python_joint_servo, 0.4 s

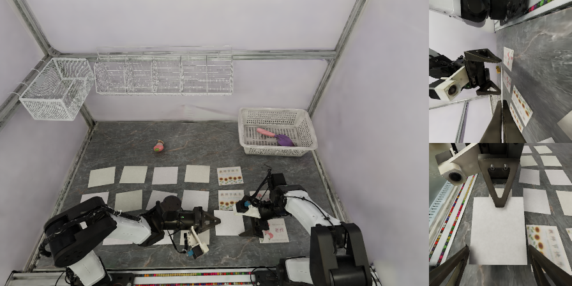R joints 4 78 39 -52 -49 -90, 179 -161 83, -7 76 -64, 100 8 -1, 91. L joints -53 99 29 52 31 101, 174 -74 95, 7 -96 -27, -2 27 -96, 2. Camera -109 -56 883, 63 -2 -78, -2 -100 1
right.servo_j([0.075, 1.359, 0.672, -0.907, -0.862, -1.577])
right.gripper.move(0.091)
left.servo_j([-0.920, 1.731, 0.504, 0.901, 0.539, 1.761])
left.gripper.move(0.002)

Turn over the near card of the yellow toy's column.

right.servo_j([-0.230, 1.447, 0.818, -1.187, -0.768, -1.891])
right.gripper.move(0.092)
left.servo_j([-0.924, 1.722, 0.515, 0.866, 0.533, 1.603])
left.gripper.move(0.000)
